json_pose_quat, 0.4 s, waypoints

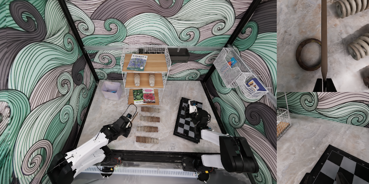R 382 -268 128, 94 15 -29, 20 -97 13, 35. L 193 184 77, 47 -22 -85, -43 -90 -1, 6. Camera -101 60 897, 61 7 -79, 8 -100 -2
{"right": {"position": [0.382, -0.268, 0.128], "rotation": [0.007, -0.796, -0.119, -0.594], "gripper": 0.035}, "left": {"position": [0.193, 0.184, 0.077], "rotation": [0.056, 0.939, -0.212, 0.265], "gripper": 0.006}}

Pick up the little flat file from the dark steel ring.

{"right": {"position": [0.368, -0.212, 0.146], "rotation": [-0.024, -0.695, -0.297, -0.654], "gripper": 0.034}, "left": {"position": [0.225, 0.108, 0.174], "rotation": [0.066, 0.922, -0.317, 0.211], "gripper": 0.000}}
